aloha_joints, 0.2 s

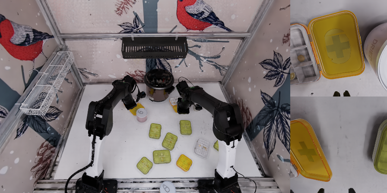R joints 19 119 95 -55 2 112, 425 -167 67, 20 4 -98, -98 7 -20, 24. L joints -17 129 110 -62 6 46, 455 152 69, 15 -12 -98, -89 -46 -8, 3. Camera -133 59 872, 65 0 -76, 0 -100 -1
[-0.293, 2.245, 1.928, -1.085, 0.097, 0.811, 0.03, 0.325, 2.074, 1.660, -0.959, 0.031, 1.955, 0.27]

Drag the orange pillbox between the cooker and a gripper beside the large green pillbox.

[-0.268, 2.230, 1.891, -1.021, 0.141, 0.873, 0.04, 0.336, 2.110, 1.690, -0.965, 0.036, 2.019, 0.27]
